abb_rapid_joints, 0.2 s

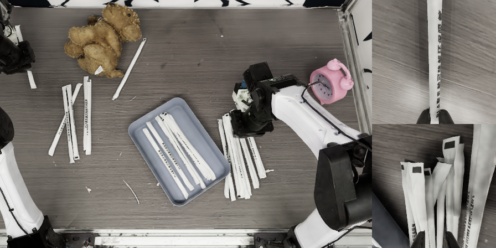R joints 16 106 69 -55 -14 6, 294 -179 45, -10 22 -97, 17 -96 -24, 17. L joints 17 143 130 -65 -1 -5, 501 448 40, 13 5 -99, 37 -93 0, 7. Camera 52 -29 843, 32 0 -95, 0 -100 0
T_ROB_R: MoveAbsJ [16.2,105.5,69.3,-55.1,-14.2,5.5], vmax, fine, tool0;
T_ROB_R: g_MoveTo 17.1;
T_ROB_L: MoveAbsJ [17.2,143.4,129.6,-65.2,-0.7,-5.3], vmax, fine, tool0;
T_ROB_L: g_MoveTo 6.7;

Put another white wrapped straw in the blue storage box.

T_ROB_R: MoveAbsJ [16.4,103.2,67.5,-53.3,-15.5,5.7], vmax, fine, tool0;
T_ROB_R: g_MoveTo 16.3;
T_ROB_L: MoveAbsJ [16.1,144.3,134.2,-70.7,-0.9,-6.4], vmax, fine, tool0;
T_ROB_L: g_MoveTo 5.2;
